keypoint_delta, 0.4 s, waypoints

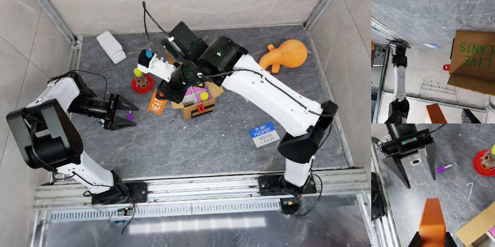R -80 532 285, -62 78 2, 31 22 92, 24. L -191 653 262, 90 42 -6, -1 18 98, 57. Camera 804, -1 94 34, 100 2 0

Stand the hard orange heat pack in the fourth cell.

R534487523577540587584525529 L499501496502502498501493491
